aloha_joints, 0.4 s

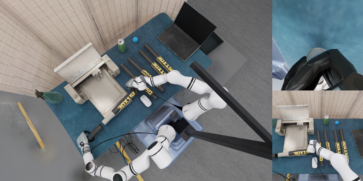R joints 103 -107 30 -39 85 51 -114, 382 65 62, -60 42 -69, 78 10 -62, 65, tips -28 87 126, -37 141 139, -36 83 85, -46 84 66, -63 80 59. L joints -2 -84 -78 -39 41 -40 69, 325 547 62, -12 -52 -85, 97 11 -21, 47, tips 7 91 121, 21 130 144, 23 80 81, 36 84 68, 53 80 60. Camera 188 199 1258, 15 -13 -98, -65 -76 0
[-0.042, -1.462, -1.356, -0.672, 0.710, -0.690, 1.200, 0.49, 0.007, 0.091, 0.121, 0.021, 0.130, 0.144, 0.023, 0.080, 0.081, 0.036, 0.084, 0.068, 0.053, 0.080, 0.060, 1.792, -1.870, 0.515, -0.687, 1.492, 0.897, -1.996, 0.66, -0.028, 0.087, 0.126, -0.037, 0.141, 0.139, -0.036, 0.083, 0.085, -0.046, 0.084, 0.066, -0.063, 0.080, 0.059]

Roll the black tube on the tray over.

[-0.042, -1.462, -1.356, -0.672, 0.710, -0.690, 1.200, 0.25, 0.007, 0.091, 0.121, 0.021, 0.130, 0.144, 0.023, 0.080, 0.081, 0.036, 0.084, 0.068, 0.053, 0.080, 0.060, 1.701, -1.658, 0.264, -1.373, 0.835, 0.853, -1.018, 0.73, -0.028, 0.087, 0.125, -0.037, 0.140, 0.139, -0.036, 0.083, 0.085, -0.046, 0.084, 0.066, -0.063, 0.080, 0.059]
